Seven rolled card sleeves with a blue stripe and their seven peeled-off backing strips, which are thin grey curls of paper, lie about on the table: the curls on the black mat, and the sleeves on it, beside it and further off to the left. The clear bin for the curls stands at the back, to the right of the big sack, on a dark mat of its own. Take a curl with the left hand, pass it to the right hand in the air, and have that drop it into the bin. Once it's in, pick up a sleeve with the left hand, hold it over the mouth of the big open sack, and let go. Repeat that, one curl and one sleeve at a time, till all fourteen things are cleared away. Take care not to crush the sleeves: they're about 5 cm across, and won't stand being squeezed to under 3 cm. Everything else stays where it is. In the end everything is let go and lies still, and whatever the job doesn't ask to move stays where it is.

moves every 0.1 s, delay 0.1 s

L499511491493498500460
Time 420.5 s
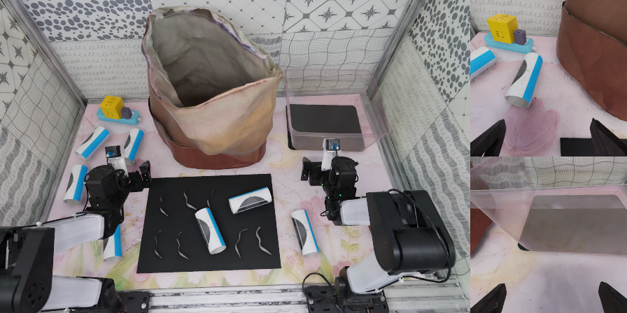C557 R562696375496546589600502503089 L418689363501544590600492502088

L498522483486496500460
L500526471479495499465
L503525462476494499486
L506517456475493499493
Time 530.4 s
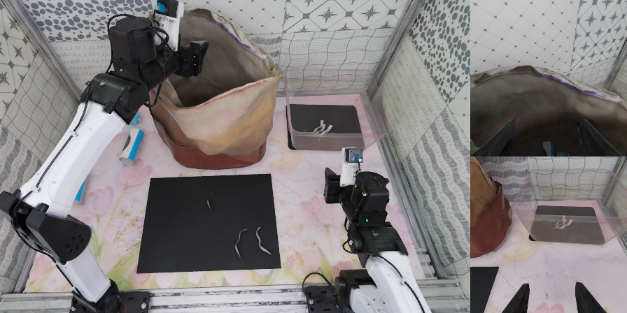C557 R565670350498544590600499503043 L473604393541525588591499458065

L475496443483493501500
L474485421485492500500
L475480409487492500500
L477493406487492500500
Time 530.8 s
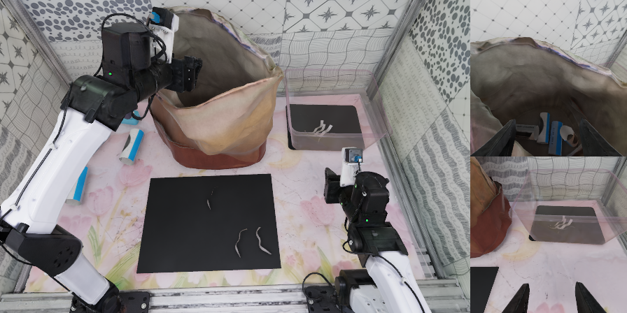C557 R565670350498544590600499503043 L470604377537540584592494462065

L479511411484492502500
L486534421481493504500
L493548430480494505500
L504563442479495507500
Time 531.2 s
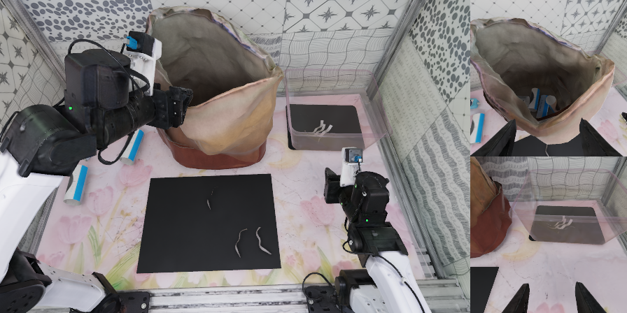C557 R565670350498544590600499503043 L469601348538548579592488463065

L511569451479495507500
L517574461480495508500
L520577467480495508500
L522578470481494508500
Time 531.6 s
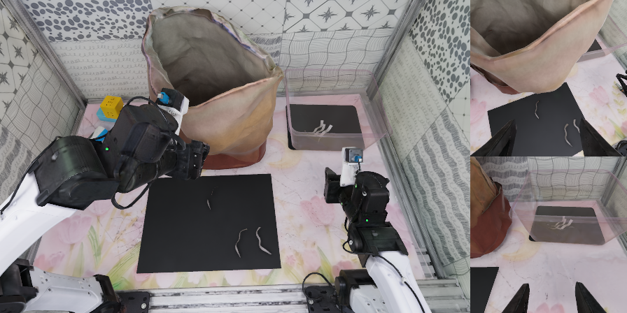C557 R565670350498544590600499503043 L477622331535567566592487464065

L525580473481494509500
L527583474480494509500
L527583475480495509500
L527583476479495507500
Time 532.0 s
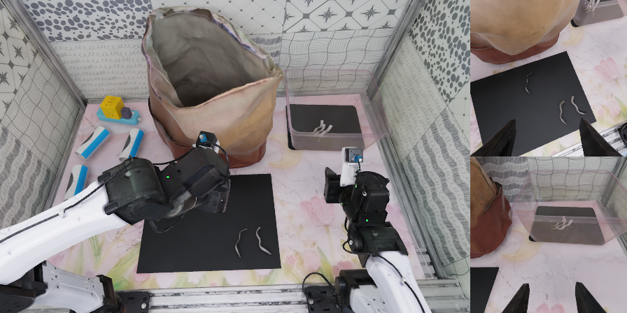C557 R565670350498544590600499503043 L487650321524584549595491469065

L528583477478495506500
L526584480478494507500
L524586481478494507500
L517579483480494508500
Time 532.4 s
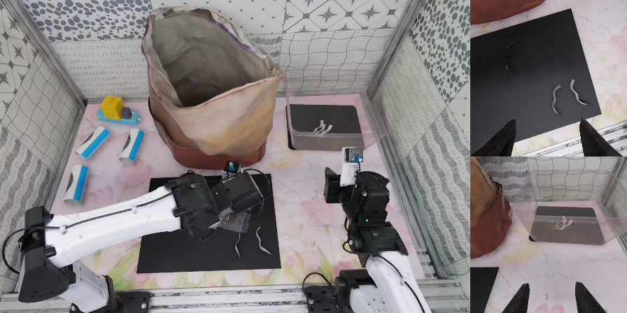C557 R565670350498544590600499503043 L495673316515593533596493474065

L511572485483494508500
L504553489487495507500
L498540492491496507500
L494524494494498505500
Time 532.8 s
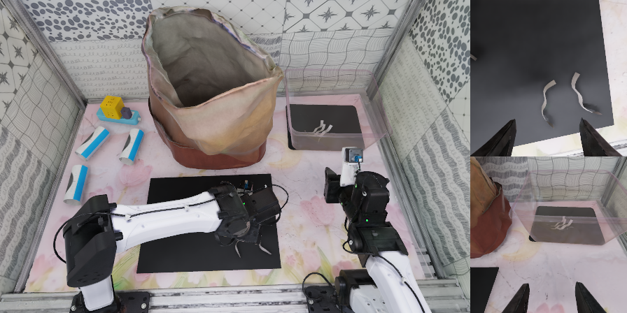C557 R565670350498544590600499503043 L500693313507598518598497479065

L492514495496498504500
L491508495497499504500
L490508495497499504500
L489508496497499504500
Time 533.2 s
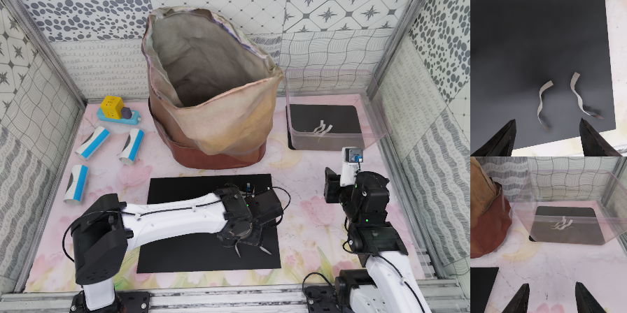C557 R565670350498544590600499503043 L502696313507598516598496480065

L489508496497499504500
L490507496498499504500
L492505498499499504500
L495503499
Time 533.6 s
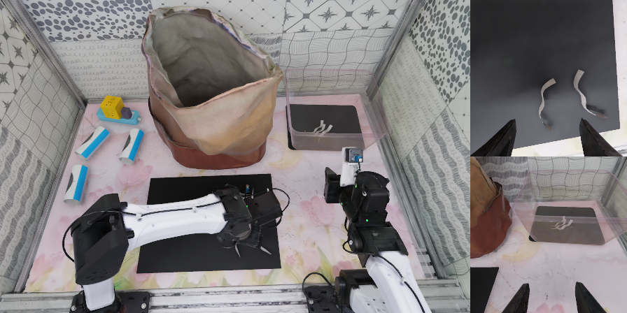C557 R565670350498544590600499503043 L501697312506599515598497480065

L496502500
L497501500
hold
hold
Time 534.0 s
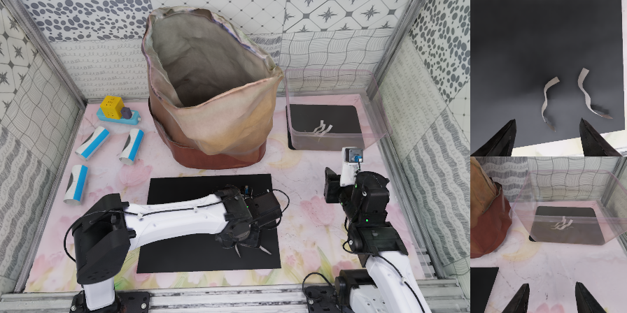C557 R565670350498544590600499503043 L500698312504599514598499481065

hold
hold
L504503505501499498469
L508506509502499496469
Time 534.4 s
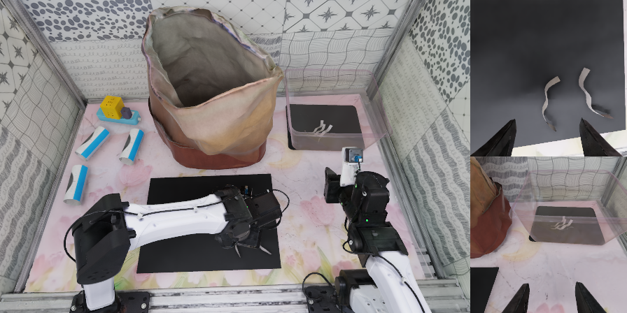C557 R565670350498544590600499503043 L499698311504599514598499481059

L507518511502499496483
L505527512502498497500
L502529509501499499500
L501525506500500500500
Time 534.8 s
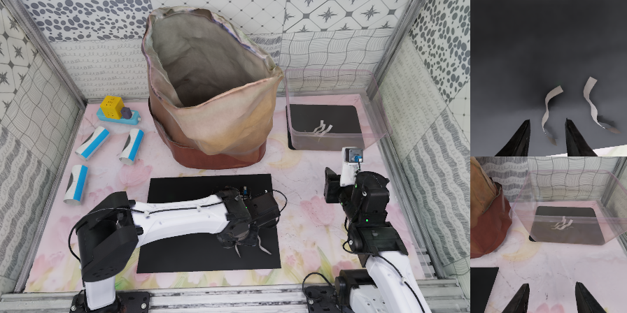C557 R565670350498544590600499503043 L499704313503599514599499483035

L502515504
L503508504
L504503503
L504501503
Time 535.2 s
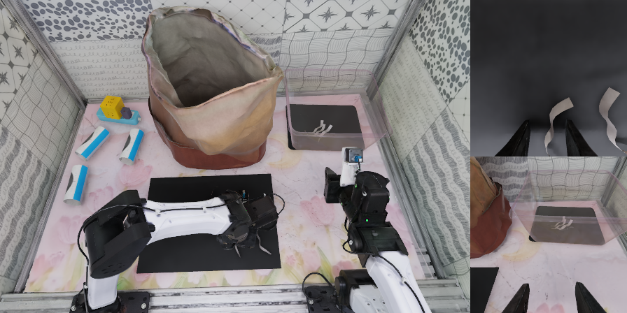C557 R565670350498544590600499503043 L498709314502599514599500484035

L503501502
L502501502
L502501502
L502499502
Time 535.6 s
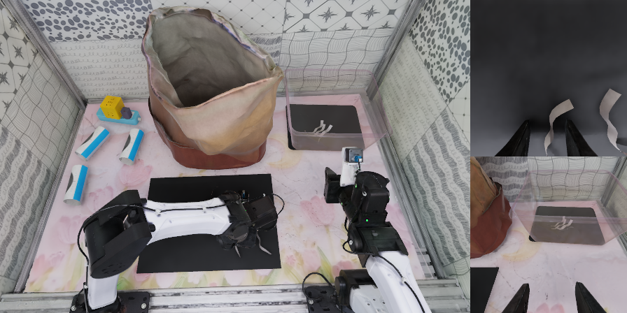C557 R565670350498544590600499503043 L498710314502599514599500484035

L502499501
hold
hold
hold
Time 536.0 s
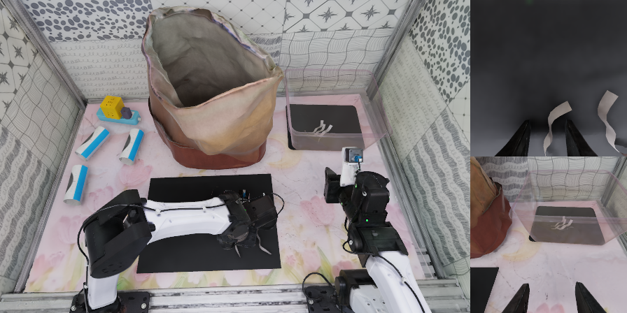C557 R565670350498544590600499503043 L499710315503599514599499483035

hold
R494503496499496498500 L500500500500500501470
R487506493497491497500 L500500500500500501470
R476509486496485495500 L501499500500500500486
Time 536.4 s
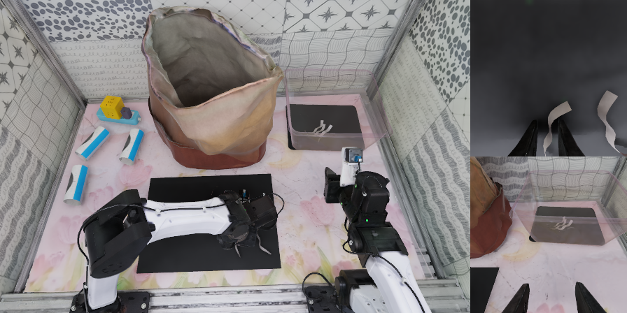C557 R564669350497543590600498504043 L499710315503599514598499483011

R467515480495480494500
R458516474495474493500
R454520470495472492500
R452525467494470492500 L498492497499499501500
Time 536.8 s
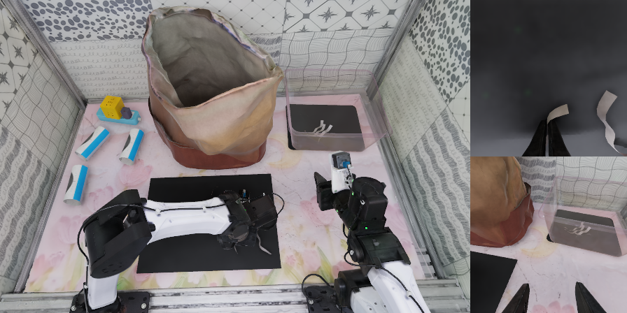C557 R554667345481541589597493524043 L499710315503599514598499483002

R452528465494469491500 L494485493497498503500
R455529464494469491500 L503475495496492494500
R455527463495469491500 L514466498495485484500
R456524462496468491500 L513463502493478477500
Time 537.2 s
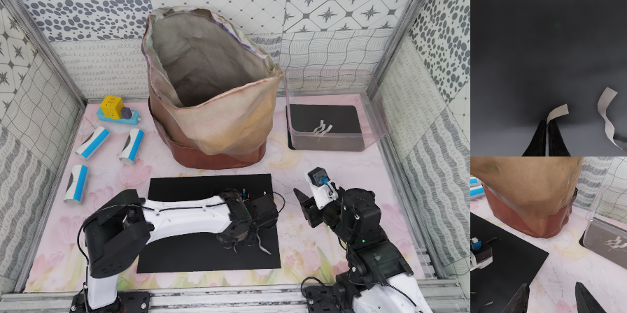C557 R538667336457541580584486553043 L498707314503599512599499485002

R457523462497468491500 L509460507492473472500
R460523461497469491500 L503463510491471471500
R461522460498469491500 L501468508490470472500
R461520462499470493500 L503471508489472472500
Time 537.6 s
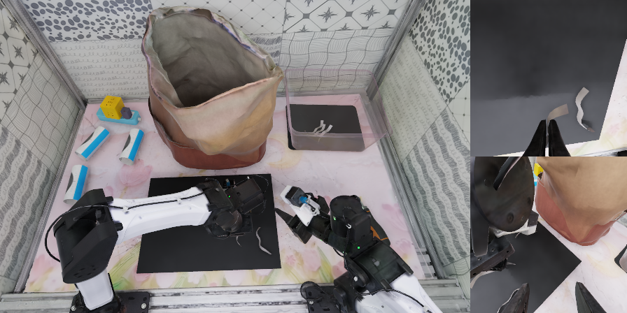C557 R524669324435542563561480577043 L498698317522597510597477511002

R462517465500471494500 L503471508490473472500
R462511477502478497500 L500473507491476476500
R461504488505483501500 L499474506493480479500
R461511500504490501500 L501479504495486484500
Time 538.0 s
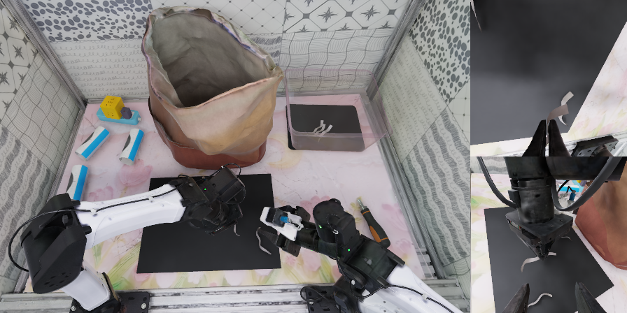C557 R511671314421545543536476590043 L496692320539591512584460537002

R463522508501495500500 L499485502497491488500
R470532509498498497500 L501489501498495491500
R477534508497500497500 L502491499499497493500
R486526505497500497500 L504490499500498494500
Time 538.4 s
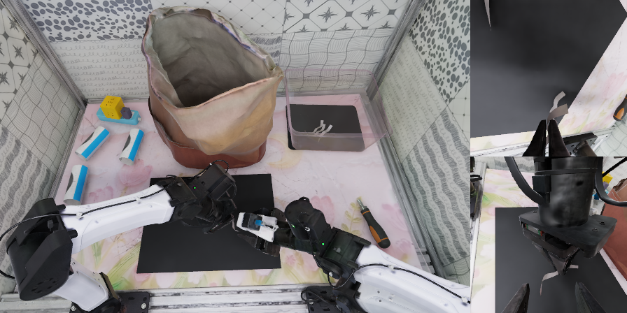C557 R499678314420548534526476594043 L494690321544589513576455546002

R492521502498500498500 L504490499500499494500
R497514500 L503490499500499495500
R500512499 L503490499500499495500
R503510498 L503492499500499496500
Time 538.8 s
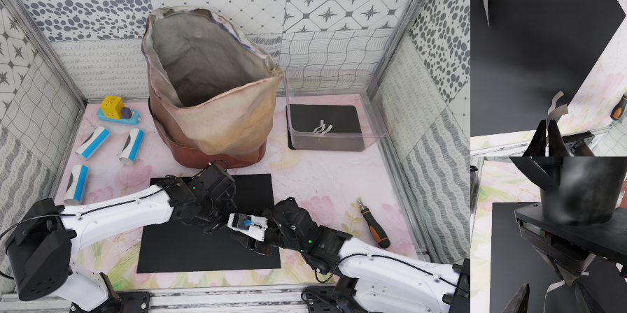C557 R496682315420550533525477594043 L495689321546588513575454547002

R504512498497501498500 L502495500500500497500
R504514497497501497500
R504513497497501497500
R504513497497501497500
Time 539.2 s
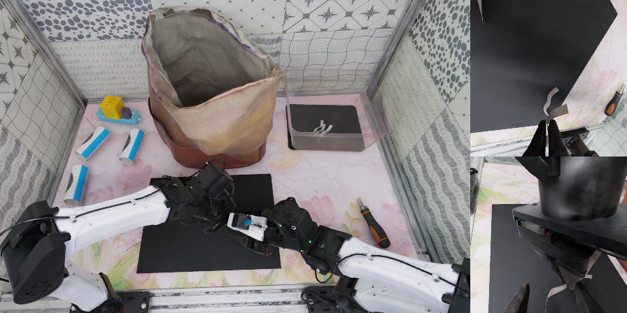C557 R496683315420550534525477594043 L495688321549586513573451547002

R503509498498501498500
R502505498
R501502499
hold
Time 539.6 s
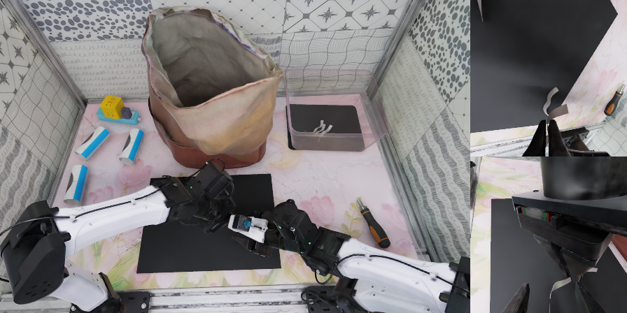C557 R496685315421552534525478594043 L495688321549586513573451548002

hold
hold
R500501499500500500462
R500501499500500500462
R500501499500500500480
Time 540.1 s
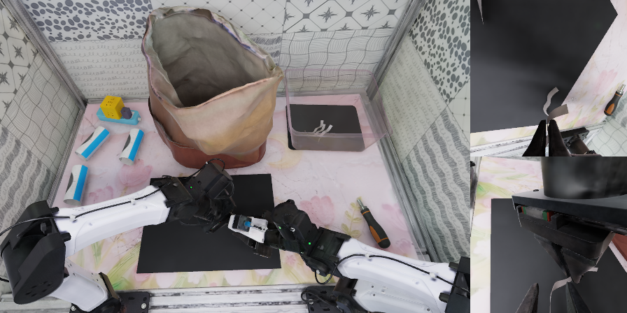C557 R496685315421552534526478594015 L495688321549586513573451548002

R500500500
hold
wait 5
L500500499500500500540
L500500499500500500540
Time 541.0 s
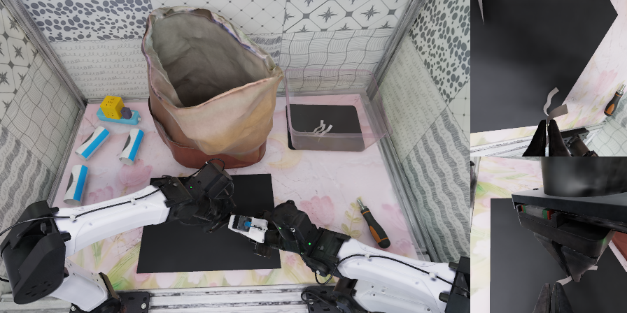C557 R497685315422552534526478594004 L495688321549586513573451548011

L500500500500500500540
L500500500500500500534
L500500499500500500525
L500500499500500500509
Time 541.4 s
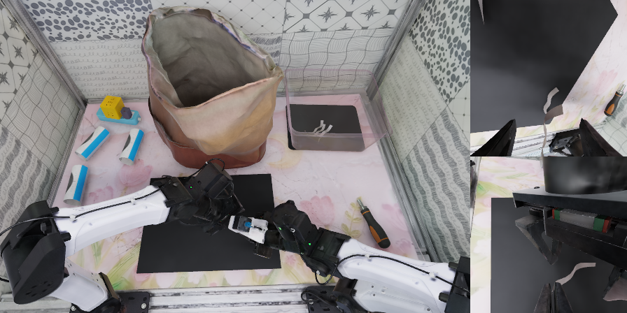C557 R497685314421552534526478594003 L495688321549586513573451548070

hold
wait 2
L490496495498501503500
L479492490496503505500
L474478496499503504500
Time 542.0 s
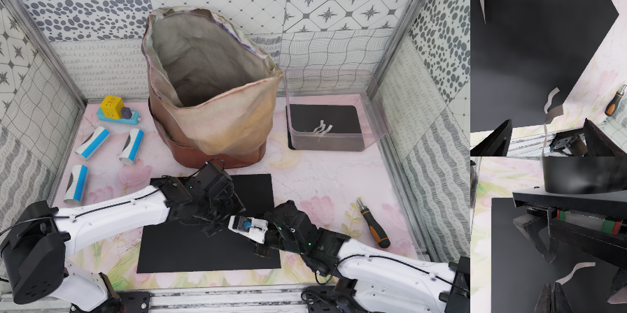C557 R496685314421552533526478594003 L494688320548587513574452548074

L472466504502502500500
R505498503500501502500 L469471510506502499500
R510498505500503504500 L467480511509503500500
R524497515501510506500 L456502508510507505500
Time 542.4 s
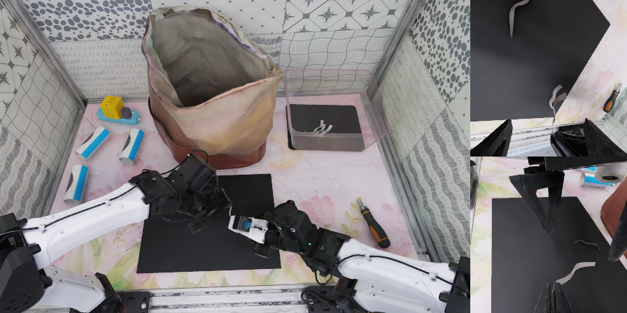C557 R497685315421551534526478594003 L486679322548586516574450546074

R535498523501516507500 L445521505509510511500
R544487541502524508500 L440523515510513514500
R547477553503529508500 L441515525512515514500
R547469561502531507500 L445503538515516513500
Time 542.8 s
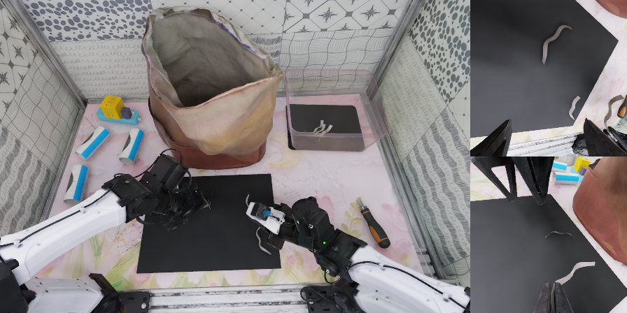C557 R509683325427546550545478586003 L469683325542588520580453538074

R545463564502531506500 L446498543515517514500
R546456567502532506500 L447497548515518515500
R548457567501532506500 L449496552515518515500
R552463564499532505500 L450499555514518516500
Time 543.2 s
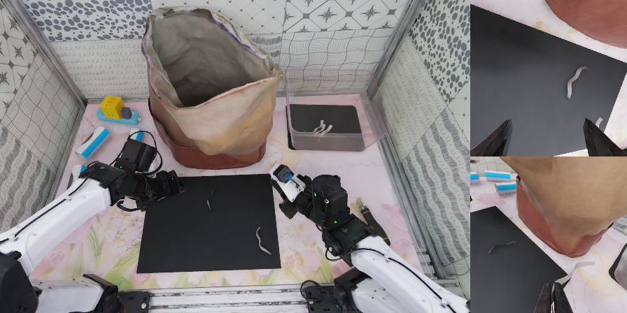C557 R523671346444539573572479566003 L450684338533590529588460525074

R554468562497532505500 L450501555513517517500
R556472562496531506500 L453500560513518517500
R557478563495530506500 L454499563513518517500
R559488564493530506500 L454498566513518517500
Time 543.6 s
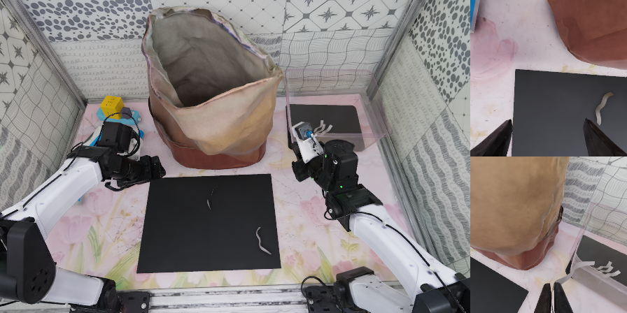C557 R539661368468539586590483541003 L433685354524591533595472510074

R559493564492529507500 L455499566514517517500
R560499563492528508500 L456501565513516516500
R560503563492527508500 L457504563512514515500
R554508556493523508500 L463506556510512513500
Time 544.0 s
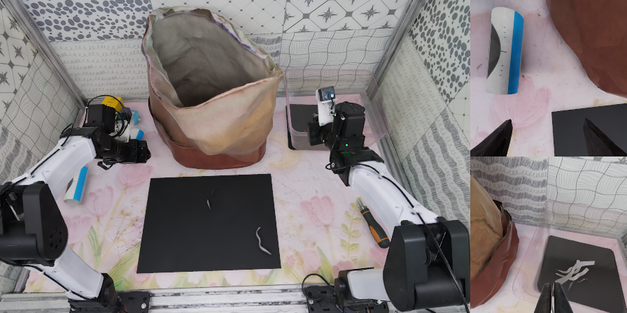C557 R556659390491544589598491515003 L418687372515590540599486495074

R547512550494520507500 L467508549508509511500
R534512535495515506500 L476507536505507508500
R525511526497511504500 L481506528504504506500
R515506514498507502500 L488503518503502504500
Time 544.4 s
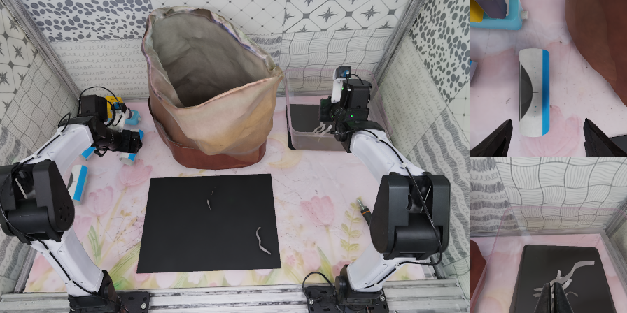C557 R569662407503549587600497498003 L409690384510589544599495487074

R510503507499505501500 L492501512502501502500
R507501503499504501500 L494500510
R506500503499504501500 L495500510
R506500503499503501500 L495501509
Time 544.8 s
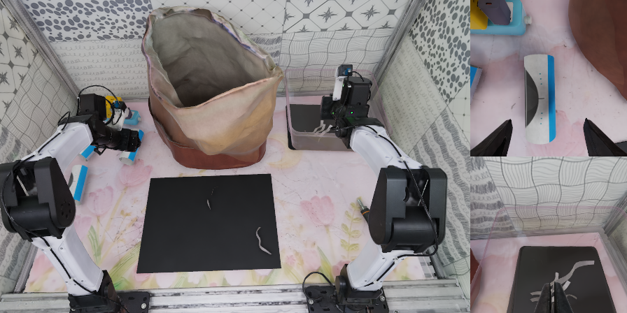C557 R570663408505550586600498496003 L407690386509589544599497485074

R506500503500503501500 L495502508
R505502502 L495501506
R504504501 L497500504
R502502501 L499499503
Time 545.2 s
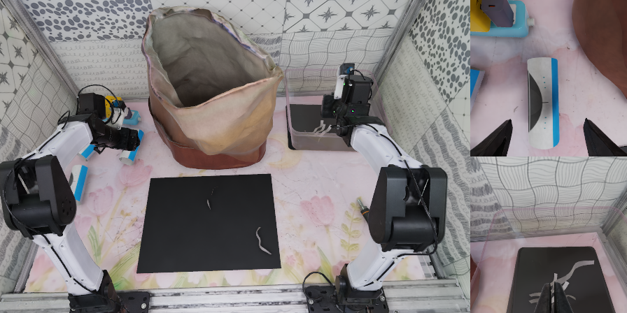C557 R572663409506550586600498494003 L406691388509589545599497485074

R501501500 L500499502
hold
hold
hold
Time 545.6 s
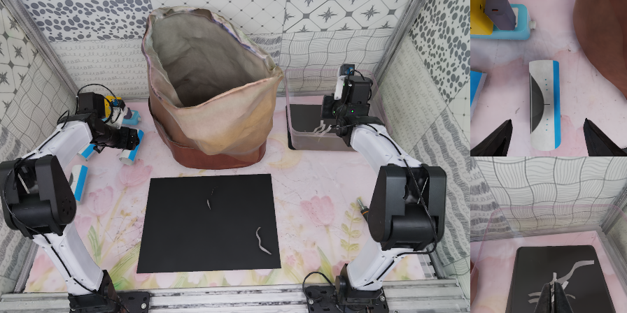C557 R572664409507551586600499493003 L406691388509589545599498485074

hold
R500499500500500499540 L499502505502499500500
R500499500500500499540 L498504510504498501500
R499499500500500499525 L497515513504498501500
L497526513503497500500
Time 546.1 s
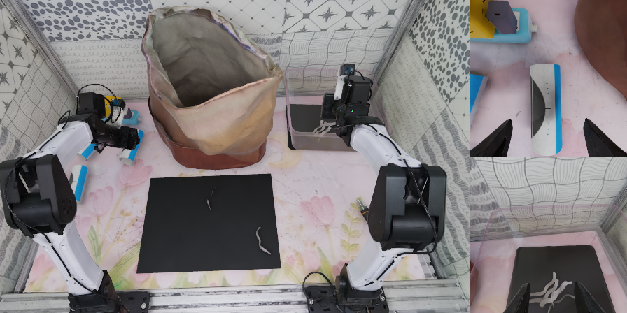C557 R572664409507551586600498493042 L405691390508588548599499485074

L499537509500498500500
L500543503497498499500
L501535498496498499500
L502526496496498499500
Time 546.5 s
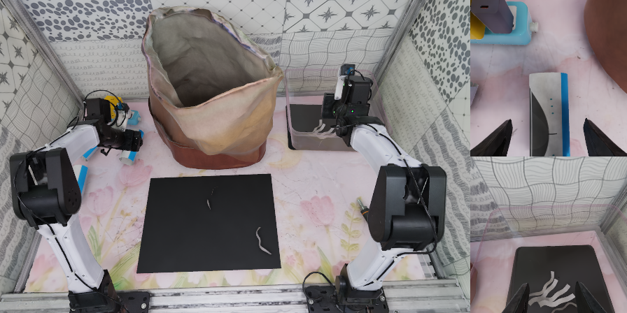C557 R572664409508551586600498492044 L405701394508588548599499486074

L501514496
L501508496
L501507495
L502506495
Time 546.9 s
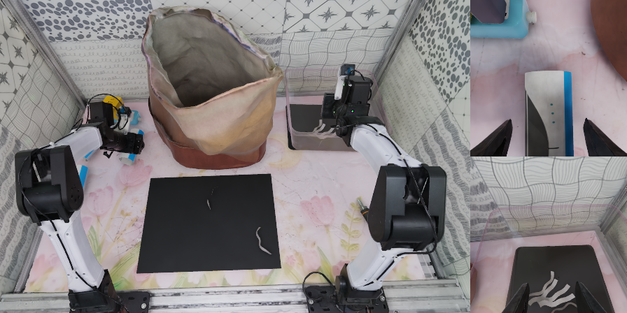C557 R572664409508551586600498492044 L405704394508588547599499486074

L501506494
L502506494
L502506494
L502505495
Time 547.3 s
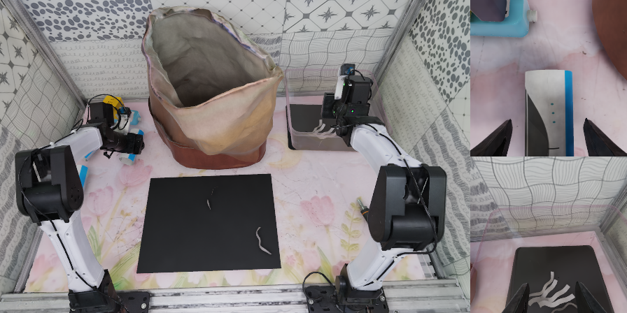C557 R572663409508551586600498492044 L405705393507588546599499487074

L502502498
hold
hold
hold
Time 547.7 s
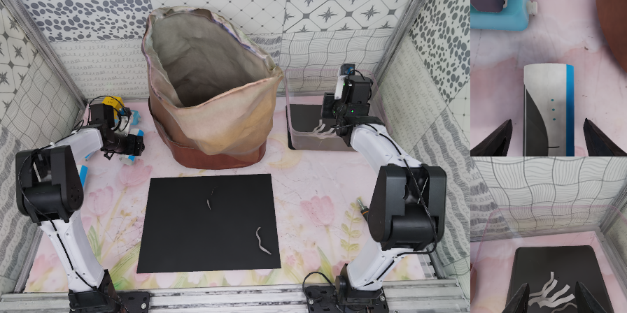C557 R572663409508551586600498492044 L405706393507589546599498488074

L500500500500500500465
L500500500500500500465
L500500500500500500481
L500502498
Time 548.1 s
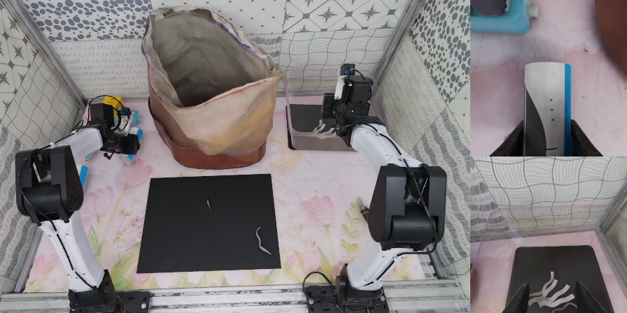C557 R572663409508551586600498492044 L405705393507588546599498488042

L500502498
L500502498
L501499492497501500500
L501497486495501500500
L501483483496500500500
L501469480496500499500
L501456484500500499500
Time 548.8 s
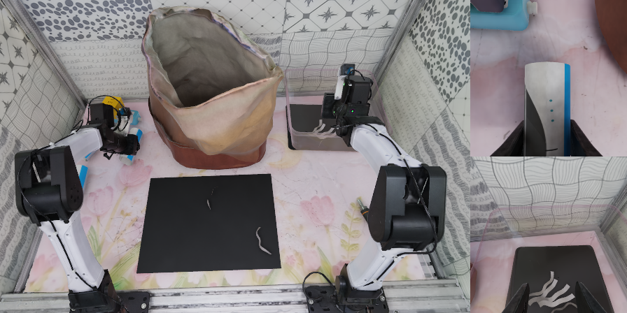C557 R572663409508551586600498492044 L405705391507590544599498488041

L502444492506501499500
L503446500509501500500
L503453503509501500500
L502467504507501499500
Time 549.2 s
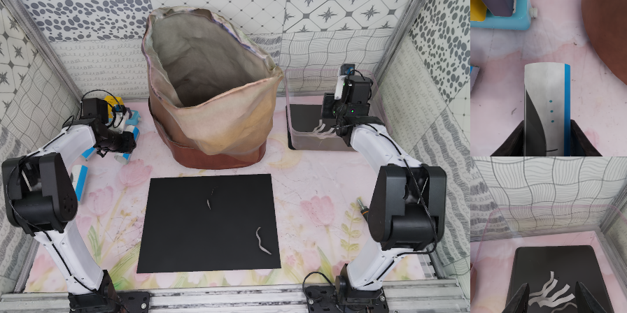C557 R572663409508551586600498492044 L405695388507589544599498488041

L501475504505500499500
L501477505505501499500
L502476506506501499500
L502476507506501500500
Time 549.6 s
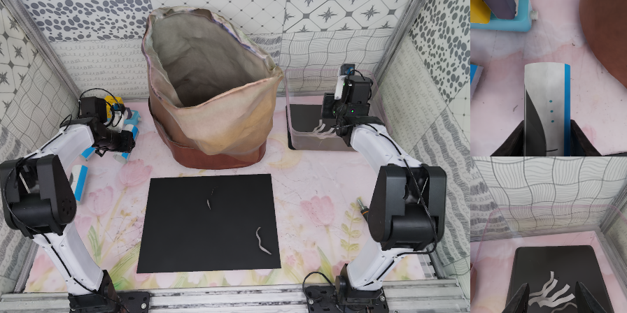C557 R572663409508551586600498492044 L405694387507589544599498488041

L502476507506501499500
L501477507506501499500
L501482505505500499500
L502491502
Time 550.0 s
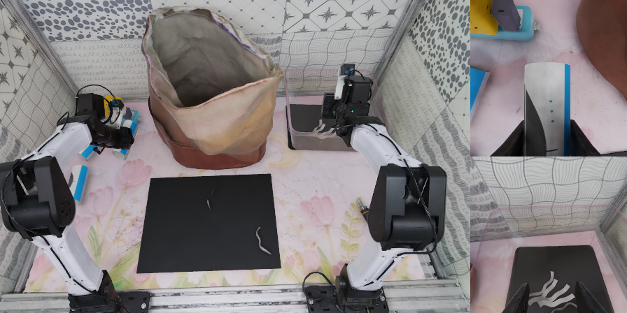C557 R572663409508551586600498492044 L405689388508587548599498488041

hold
L500504500
L500504500
L500504500
L500504500
L500504500
L500504500
L500504500
L500504500
L500504500
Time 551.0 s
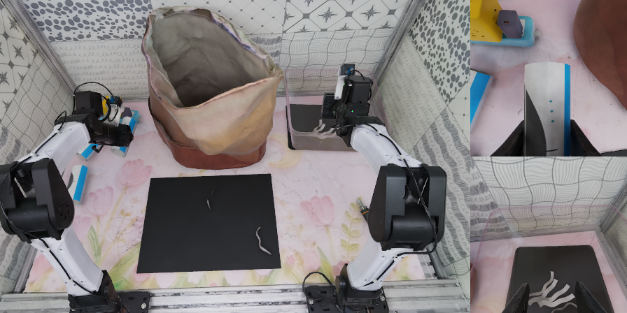C557 R572663409508551586600498492044 L406687389508586550599498488041

L500504499
L500504499
L500504499
L500504499
L500504499
L500504499
R499499494 L502497496
R497499487501499501500 L504489493499500498500
R494500469501498500500 L509466491503500497500
R491503453500497501500 L512443490508500496500
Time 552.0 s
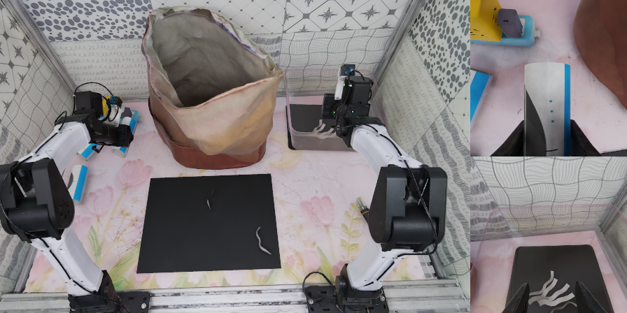C557 R572664407508551586600498492044 L406687388508587549599497488041

R488503438501496500500 L517415491515501496500
R485503431501495500500 L519395493520501495500
R483508425501494500500 L519388493522501495500
R482512424501493500500 L519390492522501495500
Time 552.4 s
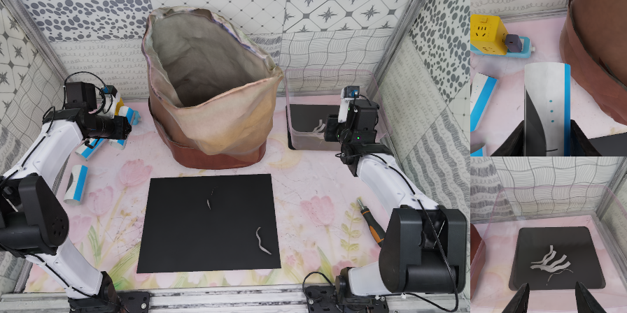C557 R571665387507552585600498494044 L410668387511580559599495488041

R482518425501493500500 L520397489521501495500
R483522426500493500500 L522400488521502495500
R485521438501494501500 L526401488522502495500
R487519448501495501500 L529399489524503495500
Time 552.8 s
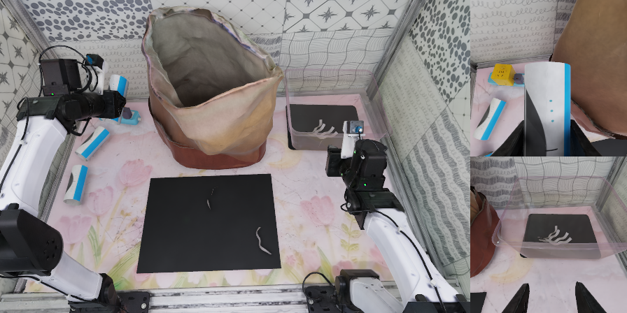C557 R568666362502547588600498498044 L417639386515565575599495485041

R489517465501495500500 L538401491525504496500
R491516476500496500500 L544403494525504496500
R494516488498497500500 L554411499526505496500
R495515494496497500500 L560417504527506495500
